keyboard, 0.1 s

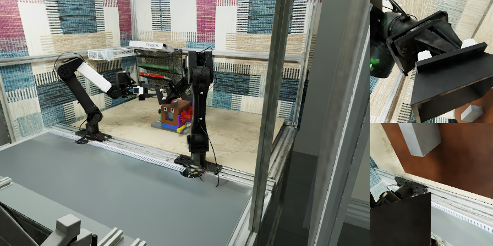R -84 382 1260, -68 72 10, 53 59 -61, 3. L -145 348 1307, 98 -3 -21, -3 97 -25, 25. Camera 576, 0 37 93, 100 0 0

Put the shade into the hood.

R> x3 L> d2 r1 s1
